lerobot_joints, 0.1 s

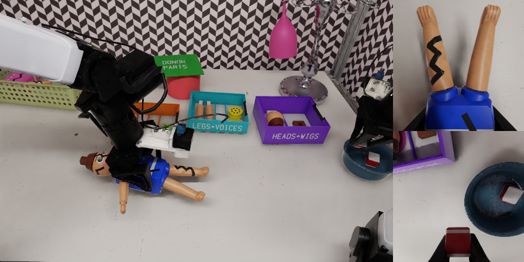R joints -27 82 61 -62 -13 -18, 252 -389 104, 19 15 -97, -13 -98 -17, 22. L joints -44 95 62 -44 17 56, 207 37 62, -6 -36 -93, -98 20 -1, 60. Camera -157 -24 480, 76 -5 -65, -4 -100 3
{"right_j1.pos": -27.1, "right_j2.pos": 82.2, "right_j3.pos": 61.0, "right_j4.pos": -61.8, "right_j5.pos": -13.4, "right_j6.pos": -17.8, "right_grip.pos": 24, "left_j1.pos": -44.1, "left_j2.pos": 95.4, "left_j3.pos": 62.4, "left_j4.pos": -44.1, "left_j5.pos": 16.8, "left_j6.pos": 55.6, "left_grip.pos": 64}

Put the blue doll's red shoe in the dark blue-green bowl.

{"right_j1.pos": -30.5, "right_j2.pos": 91.8, "right_j3.pos": 69.4, "right_j4.pos": -64.6, "right_j5.pos": -3.0, "right_j6.pos": -5.1, "right_grip.pos": 0, "left_j1.pos": -44.1, "left_j2.pos": 95.4, "left_j3.pos": 62.4, "left_j4.pos": -44.1, "left_j5.pos": 16.8, "left_j6.pos": 55.6, "left_grip.pos": 20}
